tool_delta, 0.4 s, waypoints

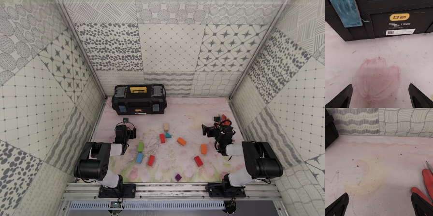R 337 808 501, -18 39 90, 98 6 17, 93. L -236 835 488, -2 53 85, 100 7 -2, 83. Camera 903, 0 78 63, 100 -1 0

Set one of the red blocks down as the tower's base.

L505611470467464556500
